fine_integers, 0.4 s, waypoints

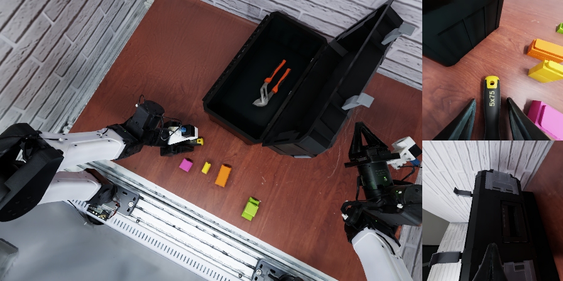R 434 -245 228, 83 56 -2, -2 0 -100, 0. L 256 147 14, 35 -65 -68, -87 -49 2, 49. Camera 143 3 754, 20 10 -97, 44 -90 -1
43389,-24473,22756,-14433,7776,-7554,0,25600,14672,1441,22037,-12683,9535,4857

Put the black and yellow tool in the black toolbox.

43378,-24470,22756,-14440,7772,-7552,0,26031,14612,1157,22283,-12588,9641,0
